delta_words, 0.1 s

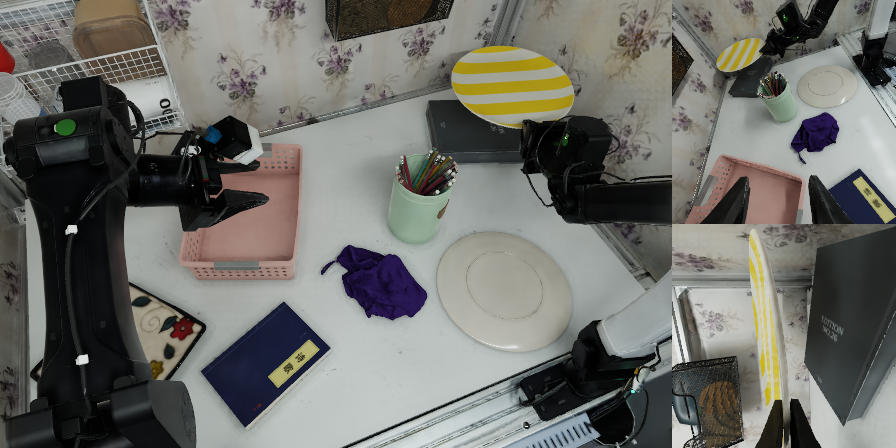R 379 623 658, -8 25 96, 2 97 -25, 4. L -105 439 363, 77 50 38, 27 28 -92, 42. Camera 779, 0 83 56, 100 0 0

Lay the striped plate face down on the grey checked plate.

R left 8 up 16 near 9 tipaway 2 ccw 3 tipright 3 close 4 L right 0 close 1
